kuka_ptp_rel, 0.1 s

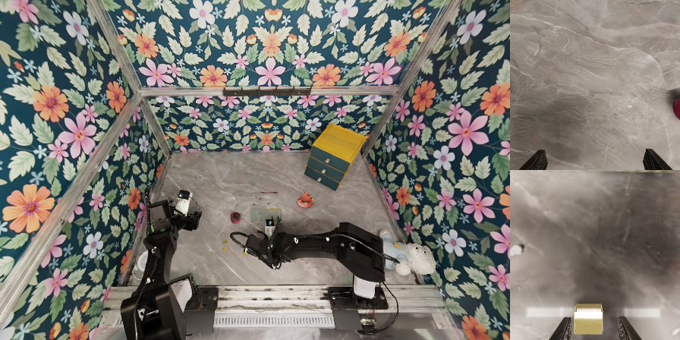R joints 72 108 63 -37 23 69, 177 6 23, 41 0 -91, 1 -100 1, 34. L joints 19 59 30 -16 26 23, 294 329 125, 73 -20 -65, -26 -97 1, 70. Camera -113 62 906, 63 0 -78, 0 -100 -1

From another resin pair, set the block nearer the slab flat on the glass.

R: PTP_REL {A1 0.08, A2 -0.04, A3 0.00, A4 -0.05, A5 0.01, A6 0.07}
R: GRIP(34.4)
L: GRIP(70.4)
